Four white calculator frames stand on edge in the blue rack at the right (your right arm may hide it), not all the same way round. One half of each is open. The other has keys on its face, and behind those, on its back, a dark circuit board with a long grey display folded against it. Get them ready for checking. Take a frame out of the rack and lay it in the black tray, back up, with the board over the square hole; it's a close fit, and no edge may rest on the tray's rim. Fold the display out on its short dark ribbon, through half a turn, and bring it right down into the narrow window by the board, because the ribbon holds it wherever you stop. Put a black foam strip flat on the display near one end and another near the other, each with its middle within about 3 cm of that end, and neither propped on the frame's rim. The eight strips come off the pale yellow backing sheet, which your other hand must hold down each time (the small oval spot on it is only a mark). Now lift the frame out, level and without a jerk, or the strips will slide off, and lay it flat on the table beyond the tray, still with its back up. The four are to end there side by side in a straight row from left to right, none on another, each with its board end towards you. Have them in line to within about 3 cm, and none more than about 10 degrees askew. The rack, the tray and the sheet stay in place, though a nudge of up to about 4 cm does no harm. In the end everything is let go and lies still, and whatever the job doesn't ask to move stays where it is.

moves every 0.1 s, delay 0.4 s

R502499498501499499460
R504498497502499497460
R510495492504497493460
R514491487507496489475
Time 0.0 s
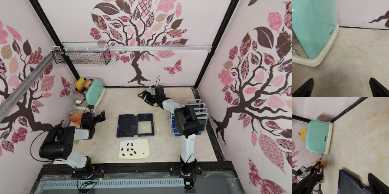C550 R491687403421543543551585511093 L403701382494539592600497507092

R522484481511494485484
R529476479515493481500
R534473477517492479500
R536476476517491477500
R536483473516491475500
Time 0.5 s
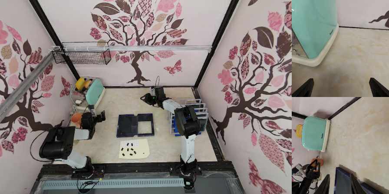C550 R493688400423548541557581514030 L403701382494539592600497507092

R536487472515491474500
R536489471514491474500
R536487472514491474500
R538487472515491474500
R539487471515490474500
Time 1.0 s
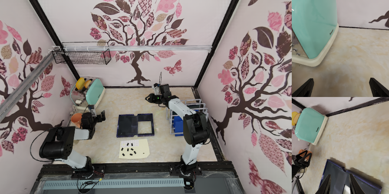C550 R504678392431557545573559535030 L403701382494539592600497507092

R541489470514490473500
R542490470514490473500
R543492470514491474500
R544494469513491474500
R532496477509493481500
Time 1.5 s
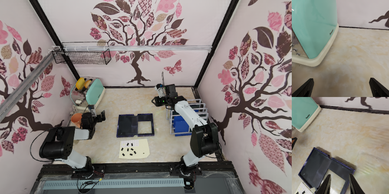C550 R517672383444566550581529552030 L403701382494539592600497507092

R531497478509493481500
R533498477510492480500
R530500478508494483500
R533496477509493483500
R534495477510492482500
